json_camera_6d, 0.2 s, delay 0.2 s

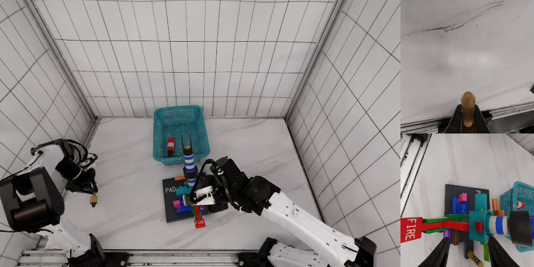R 1 212 699, -62 30 73, -18 -95 25, 47. L -434 232 840, 29 71 64, 94 -32 -7, 11. Camera 886, 0 -65 -76
{"right": {"position": [0.001, 0.212, 0.699], "rotation": [-0.768, -0.025, -0.640, -0.177, -0.952, 0.250], "gripper": 0.047}, "left": {"position": [-0.434, 0.232, 0.840], "rotation": [-0.157, -0.621, 0.768, 0.944, -0.323, -0.068], "gripper": 0.011}}

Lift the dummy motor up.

{"right": {"position": [-0.046, 0.144, 0.690], "rotation": [-0.737, -0.133, -0.663, 0.029, -0.986, 0.166], "gripper": 0.055}, "left": {"position": [-0.390, 0.169, 0.828], "rotation": [-0.318, -0.657, 0.683, 0.834, -0.537, -0.128], "gripper": 0.000}}
